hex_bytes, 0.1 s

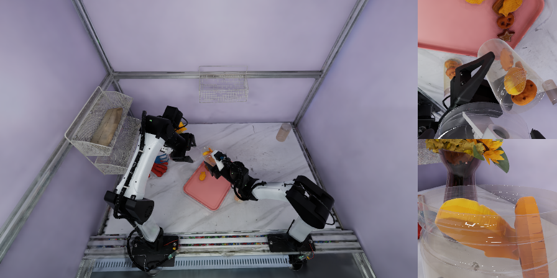R 8 722 458, -68 13 72, 71 -12 69, 63. L -73 604 412, 46 87 14, 14 -23 96, 66. Camera 899, 0 78 63, 100 0 0

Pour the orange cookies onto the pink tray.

8257DC7E27F183072374C7DD8108247F67FC7FB76F
